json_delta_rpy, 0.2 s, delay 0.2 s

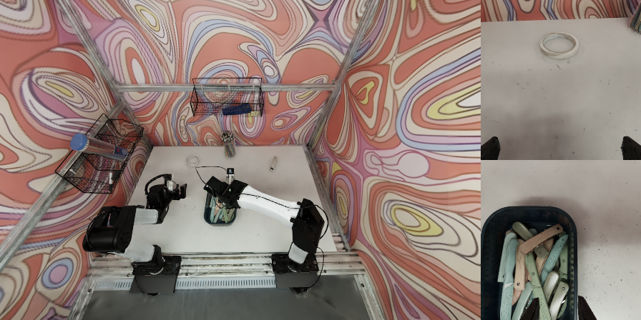R 268 -23 181, 58 1 -81, -2 -100 -3, 30. L 376 283 84, 90 -13 -42, -12 -99 4, 93. Camera -120 -68 896, 64 0 -77, -1 -100 -1

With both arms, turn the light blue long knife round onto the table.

{"right": {"position": {"x": -9.4, "y": 19.7, "z": 1.6}, "rotation": {"roll": 0.1, "pitch": 1.3, "yaw": 0.5}}}
